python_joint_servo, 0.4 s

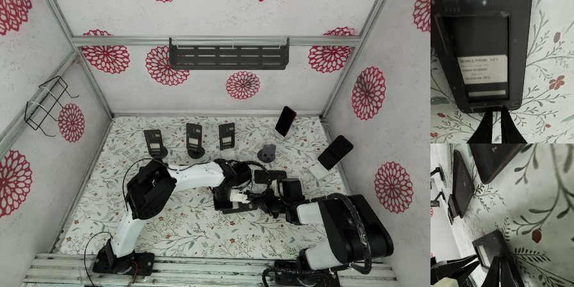R joints 11 86 16 17 -36 55, 249 -154 19, 39 67 -63, -31 -55 -78, 1. L joints -55 124 90 -58 0 26, 221 -20 19, -3 3 -100, -99 -13 2, 10. Camera -148 -35 867, 63 5 -78, 6 -100 -2
right.servo_j([0.192, 1.500, 0.277, 0.302, -0.632, 0.955])
right.gripper.move(0.001)
left.servo_j([-0.968, 2.164, 1.563, -1.016, 0.005, 0.461])
left.gripper.move(0.010)

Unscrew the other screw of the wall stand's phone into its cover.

right.servo_j([0.192, 1.499, 0.277, 0.279, -0.622, 0.954])
left.servo_j([-0.968, 2.169, 1.571, -1.022, 0.006, 0.462])
left.gripper.move(0.000)
